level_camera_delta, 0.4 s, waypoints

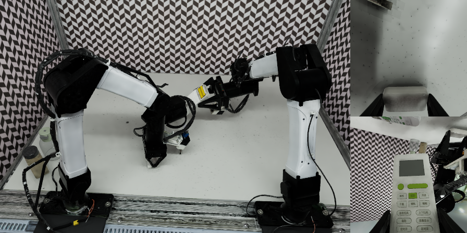R 83 546 723, -97 17 -17, 21 22 -95, 54. L -71 684 575, -9 100 -3, 21 -2 -98, 54. Camera 707, 0 66 75, 100 0 0

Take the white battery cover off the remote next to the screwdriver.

R500500500500500500458 L518502505502499491494
